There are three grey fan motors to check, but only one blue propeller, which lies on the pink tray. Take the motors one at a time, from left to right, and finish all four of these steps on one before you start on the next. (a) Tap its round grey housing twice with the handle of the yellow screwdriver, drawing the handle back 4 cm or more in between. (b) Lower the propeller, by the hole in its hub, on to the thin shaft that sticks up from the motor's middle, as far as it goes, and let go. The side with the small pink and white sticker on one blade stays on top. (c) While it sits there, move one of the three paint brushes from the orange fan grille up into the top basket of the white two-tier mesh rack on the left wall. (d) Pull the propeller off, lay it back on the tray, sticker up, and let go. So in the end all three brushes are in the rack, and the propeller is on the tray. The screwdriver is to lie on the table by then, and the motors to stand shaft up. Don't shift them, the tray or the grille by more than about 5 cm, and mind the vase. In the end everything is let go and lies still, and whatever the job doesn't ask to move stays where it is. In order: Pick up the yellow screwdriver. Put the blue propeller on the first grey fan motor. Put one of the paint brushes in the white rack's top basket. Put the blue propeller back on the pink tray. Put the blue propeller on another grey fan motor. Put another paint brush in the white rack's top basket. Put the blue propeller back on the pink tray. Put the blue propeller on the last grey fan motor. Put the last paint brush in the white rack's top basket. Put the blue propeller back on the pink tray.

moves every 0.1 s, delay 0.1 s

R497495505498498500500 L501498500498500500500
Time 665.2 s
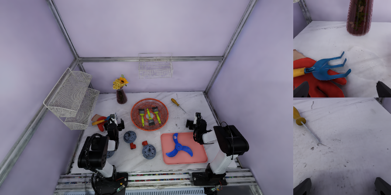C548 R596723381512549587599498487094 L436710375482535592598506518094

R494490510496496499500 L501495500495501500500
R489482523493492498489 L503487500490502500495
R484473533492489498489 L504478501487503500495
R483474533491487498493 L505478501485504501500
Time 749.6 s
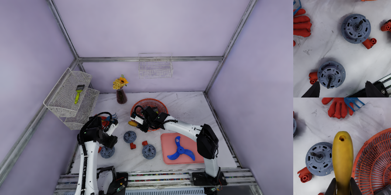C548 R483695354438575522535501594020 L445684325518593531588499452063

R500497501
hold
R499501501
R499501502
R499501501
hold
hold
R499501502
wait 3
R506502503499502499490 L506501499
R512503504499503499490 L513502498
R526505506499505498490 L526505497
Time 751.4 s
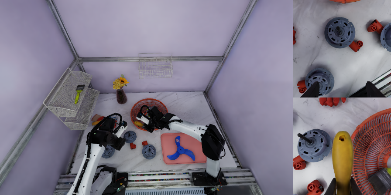C548 R496698357443578525542502591020 L460686323520594528582499443068

R542498512501510500490 L536507502501490500500
R544501511500511499490 L537508503501489500500
R545503512500511499490 L538509504501489500500
R545502512500511499490 L538509505501490500500
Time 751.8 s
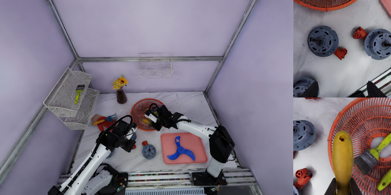C548 R510699360446579530551503586020 L474688321521594528582499443068

R545502511500511499490 L539508505502490499500
R544502511501510499490 L540506505503491499500
R544503510501510499490 L542503505504492498500
R544503510501510499490 L543501506504493497500
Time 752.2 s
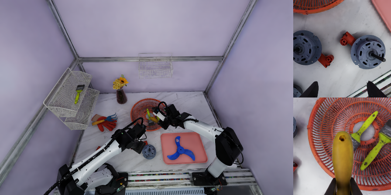C548 R524700364451580535561503579020 L487694320517595525583500444068

R544504510501509499490 L545499507504493497500
R544504510501509499490 L546499507504494496500
R544504509501509499490 L546500506504495497500
R543504508501508499490 L546501505504495497500
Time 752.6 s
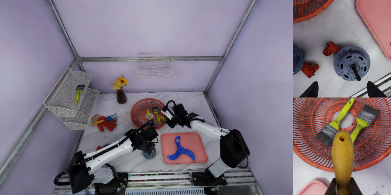C548 R537702368456580540569502572020 L499696320517595525583500445068

R542504507501508500490 L546501505504495497500
R542504507501507500490 L547502504503495497500
R542505507501507500490 L546503504503496497500
R541504507502507500490 L546505503503496498500
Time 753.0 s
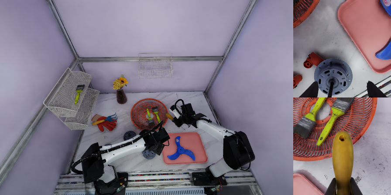C548 R552704371461581545577501564020 L514699320517595526583500445068

R540504507502507501490 L545506503503497498500
R540504507502507501490 L545507502503497498500
R540504508502507501490 L544507502503497498500
R540504508502507501490 L545507502503497499500
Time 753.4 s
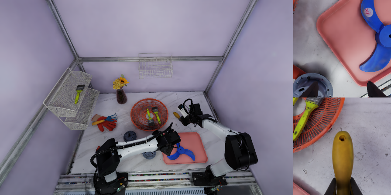C548 R568706375467580551585501553020 L529704319518595526583499444068

R539505507502507501490 L545508502503497499500
R539506507502506501490 L544509501502497499500
R536508506501506501490 L539509500502497500500
R525507504500503501490 L528506501502497500500
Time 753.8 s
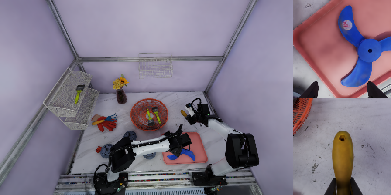C548 R582706379473578556590499544020 L544707319519595526583498444068

R515509502499501502490 L522505501502498501500
R508511500498500502490 L517505501502498502500
R505511500 L517505501502498502500
R506510499 L514506500502498502500
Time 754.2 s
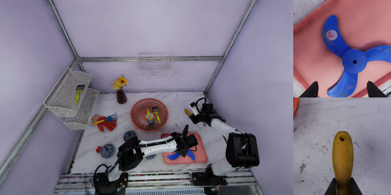C548 R586706380474577558591499542020 L551708319520594526583497444068

R505510499498500501490 L509506500501498503500
R503509499 L505504501502498503500
R501509498 L504503501502498503500
R499510497497499501490 L504504500502498503500
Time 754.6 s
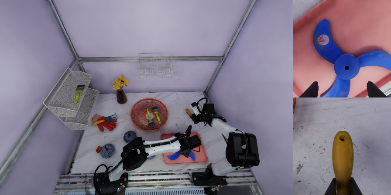C548 R588706381474576559591499541020 L555710319520594526583498444068

R499511497497499501490 L506504500501498503500
R499511497497499501490 L506505500501498502500
R499511497497499501490 L505505500501498502500
R500509496497499501490 L501505500501498503500
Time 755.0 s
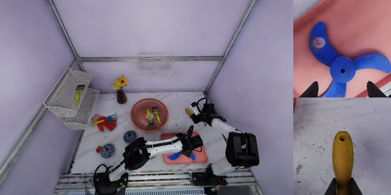C548 R588707381474577558591500541020 L558710319520594526583498444068

R500506497 L501503500502498502500
R500502498 L499503500502498502500
L499503500502498502500
L498503500502498503500
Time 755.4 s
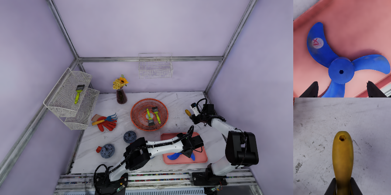C548 R588709380473577557591501542020 L558710319520594526583498444068

L498503501502498503500
L499502501501498502500
L499502501
hold
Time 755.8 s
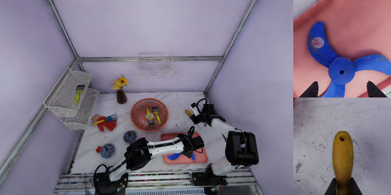C548 R588709380473577557591501542020 L558711319518595527584500445068

hold
hold
hold
hold
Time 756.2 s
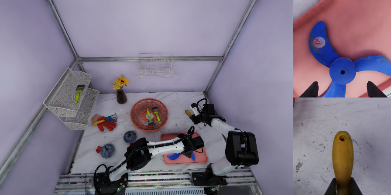C548 R588709380473578557591501542020 L558711319518594528584500446068

hold
L500504500
L500509500500501499500
L500515500
L499520499500502499500
L499520499
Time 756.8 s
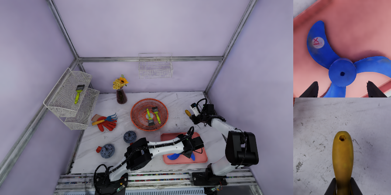C548 R588709380473578557591501542020 L558714319518595528584500446068

L501515500
L503512500500502498500
L502512500
L500515500
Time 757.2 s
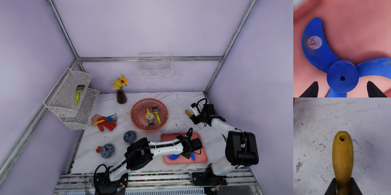C548 R588709380473578557591501542020 L558717319519594528584499446068

L499515499
L499513499
L499512499
L499510499
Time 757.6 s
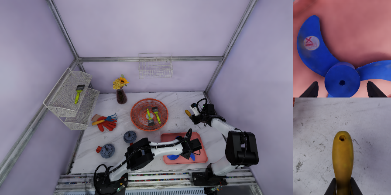C548 R588709380473578557591501542020 L558719319519594528584499446068

L499509499
L498508499
L498507499
L498505499
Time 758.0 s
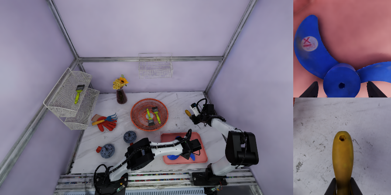C548 R588709380473578557591501542020 L558721319519594528584499445068

L500502500
L500501500
hold
hold
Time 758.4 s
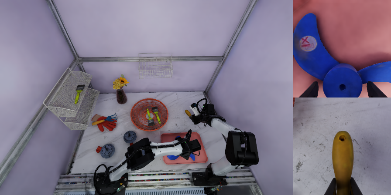C548 R588709380473578557591501542020 L558721319519594528583499444068

hold
hold
hold
hold
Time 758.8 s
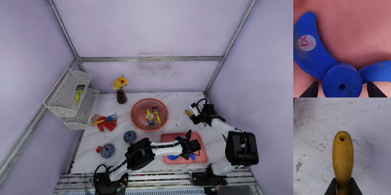C548 R588709380473578557591501542020 L558722319520594527583499444068

hold
L500499500500500500460
L500499500500500500460
L500499500500500500460
